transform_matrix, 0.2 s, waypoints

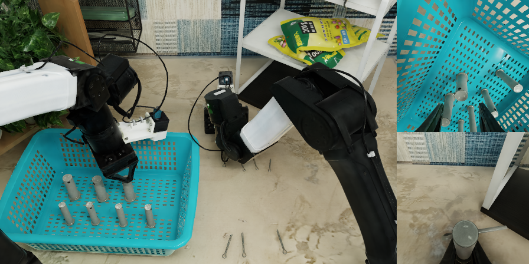R 504 -41 23, 93 2 -37, 3 -100 1, 19. L 242 165 102, 8 -15 -99, -87 -49 0, 46. Camera -244 0 713, 69 2 -72, 2 -100 -2
right matrix: 0.372 0.027 0.928 0.504 0.019 -1.000 0.021 -0.041 0.928 0.010 -0.373 0.023; gripper: 0.019
left matrix: 0.479 -0.874 0.083 0.242 -0.861 -0.486 -0.147 0.165 0.168 -0.001 -0.986 0.102; gripper: 0.046

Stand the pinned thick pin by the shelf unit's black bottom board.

right matrix: 0.375 0.025 0.927 0.502 0.022 -1.000 0.018 -0.042 0.927 0.013 -0.375 0.022; gripper: 0.044
left matrix: 0.482 -0.872 0.082 0.242 -0.860 -0.489 -0.146 0.166 0.167 -0.001 -0.986 0.099
